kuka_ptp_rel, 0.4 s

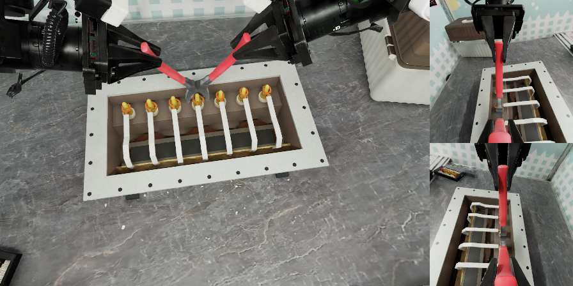R joints 16 114 106 -54 -57 -69, 401 -45 251, 2 88 -48, 98 7 17, 15. L joints -10 104 86 -34 66 60, 392 87 253, 11 -94 -33, -98 -5 -17, 15. Camera 102 23 565, 42 -5 -91, -9 -100 1

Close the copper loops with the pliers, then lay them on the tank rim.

R: PTP_REL {A1 0.26, A2 -0.24, A3 -0.34, A4 0.45, A5 0.16, A6 0.40}
R: GRIP(0.0)
L: PTP_REL {A1 0.01, A2 -0.01, A3 -0.09, A4 0.44, A5 0.20, A6 -0.34}
L: GRIP(0.0)
